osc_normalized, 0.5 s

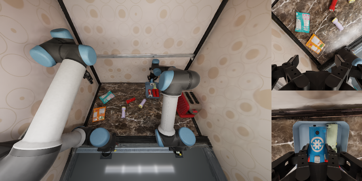R 675 -164 117, 0 0 -100, -5 -100 0, 34. L 319 396 468, 0 0 -100, -65 -76 0, 85. Camera -127 56 884, 64 -1 -77, -1 -100 0

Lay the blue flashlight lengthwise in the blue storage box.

[-0.004, 0.000, -0.158, 0.000, 0.000, 0.000, 1.00, 0.000, 0.000, 0.000, 0.000, 0.000, 0.000, -1.00]
